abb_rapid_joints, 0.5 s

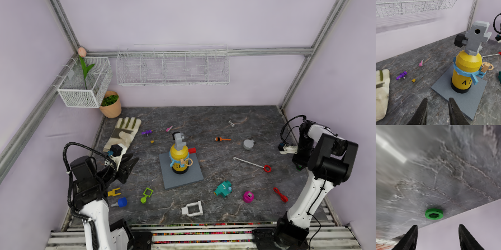R joints -26 122 88 -60 18 -74, 316 -515 33, -21 -24 -95, 74 -67 0, 54. L joints 29 44 31 -22 60 32, 256 273 230, 76 -58 -29, -61 -79 -1, 25. Camera -110 67 878, 63 -2 -77, -2 -100 0
T_ROB_R: MoveAbsJ [-26.1,121.6,87.6,-60.4,17.7,-74.2], vmax, fine, tool0;
T_ROB_R: g_MoveTo 54.0;
T_ROB_L: MoveAbsJ [28.8,44.2,31.4,-22.4,59.8,32.1], vmax, fine, tool0;
T_ROB_L: g_MoveTo 24.8;

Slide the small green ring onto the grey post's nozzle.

T_ROB_R: MoveAbsJ [-26.4,122.5,84.6,-56.9,17.2,-74.6], vmax, fine, tool0;
T_ROB_L: MoveAbsJ [28.8,44.2,31.4,-22.4,59.7,32.0], vmax, fine, tool0;
T_ROB_L: g_MoveTo 24.6;
